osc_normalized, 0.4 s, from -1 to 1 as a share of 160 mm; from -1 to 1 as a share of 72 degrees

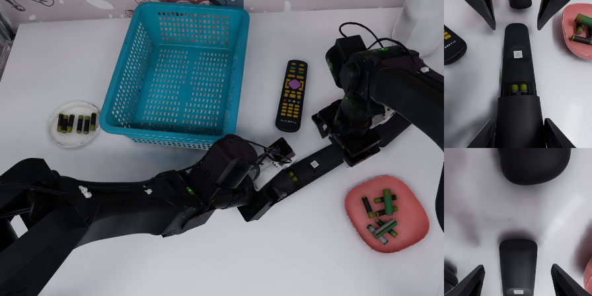R 381 -210 38, 1 1 -100, -85 -53 -1, 71. L 300 -78 38, 37 -65 -66, -86 -52 2, 49. Camera 10 -15 724, 47 4 -88, 3 -100 -3

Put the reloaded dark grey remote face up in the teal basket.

[-0.001, -0.003, -0.043, 0.000, 0.000, 0.000, -0.65, 0.000, 0.000, 0.000, 0.000, 0.000, 0.000, 0.11]
